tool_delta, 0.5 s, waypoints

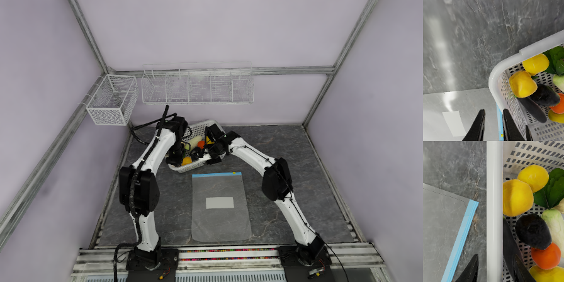R -33 791 533, -49 86 13, -35 -33 88, 40. L -160 722 474, -8 100 5, 3 -5 100, 22. Camera 886, 0 77 64, 100 0 0

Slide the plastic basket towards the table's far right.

R500501501499499500483 L501500500501500499500
